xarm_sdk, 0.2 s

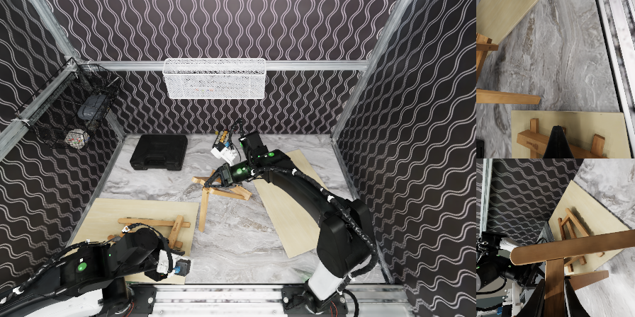R 287 27 243, -16 91 -40, 45 -29 -84, 18. L 107 113 141, 32 -56 -77, -88 12 -45, 0. Camera -56 -62 800, 63 0 -78, 0 -100 0
right.set_servo_cartesian([287.1, 26.8, 243.0, -115.1, -21.4, 19.6])
right.set_gripper_position(165)
left.set_servo_cartesian([107.0, 112.8, 140.9, -149.3, -27.1, -113.0])
left.set_gripper_position(0)

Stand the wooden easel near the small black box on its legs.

right.set_servo_cartesian([297.2, 17.4, 219.0, -110.7, -17.1, 19.6])
right.set_gripper_position(46)
